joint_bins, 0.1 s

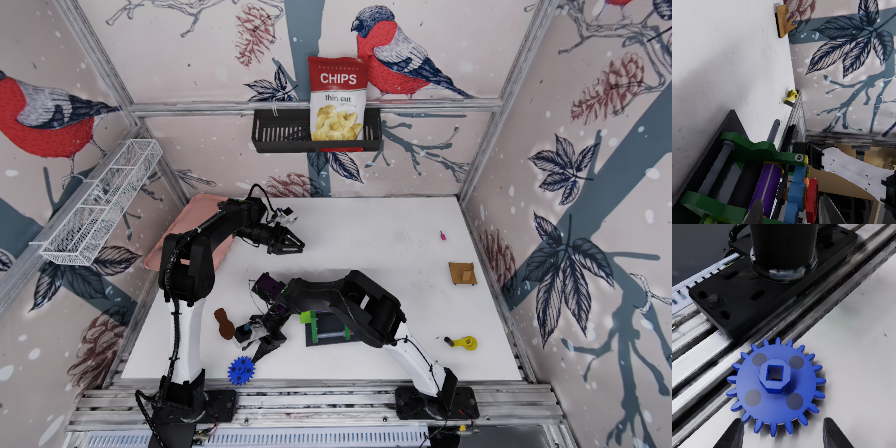R joints 60 132 89 -25 -54 -62, 121 179 46, -60 60 -53, 71 70 -2, 39. L joints -12 131 108 -71 74 10, 387 53 163, -23 -93 -28, -16 -25 95, 31. Camera -127 -58 881, 64 0 -77, -1 -100 -1

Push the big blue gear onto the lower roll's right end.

128 128 129 127 128 127 102 128 128 128 128 128 128 80
